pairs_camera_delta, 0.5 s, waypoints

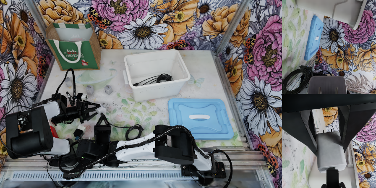R -174 112 771, -12 -75 64, 17 -66 -74, 12. L -206 70 806, 95 -16 28, 8 -72 -69, 34. Camera 844, 2 -55 -83

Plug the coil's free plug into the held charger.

R: position x=-18 y=-19 z=+7 rotation rx=-3.1 ry=-6.8 rz=+0.0 grip=-12 | L: position x=+14 y=+23 z=-8 rotation rx=-6.8 ry=+2.9 rz=+1.4 grip=-34
